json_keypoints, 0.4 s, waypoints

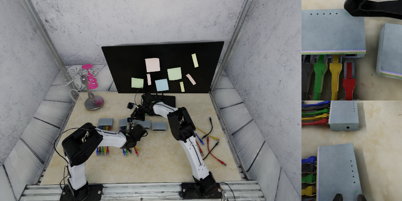R 439 78 58, 2 80 -60, 100 -2 0, 14. L 340 78 21, 71 11 -70, 14 -99 -2, 6. Camera -146 -47 877, 67 -1 -74, -1 -100 -1
{"right": {"points": [436.9, -18.4, 130.4, 422.0, 77.9, 58.3, 456.2, 77.2, 58.4]}, "left": {"points": [254.4, 64.3, 104.2, 341.3, 65.4, 20.5, 337.8, 90.7, 21.0]}}

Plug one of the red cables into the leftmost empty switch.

{"right": {"points": [431.9, -16.9, 99.8, 417.4, 77.6, 25.2, 451.6, 76.3, 24.7]}, "left": {"points": [258.9, 64.5, 104.0, 345.9, 67.7, 20.8, 343.0, 87.5, 20.9]}}
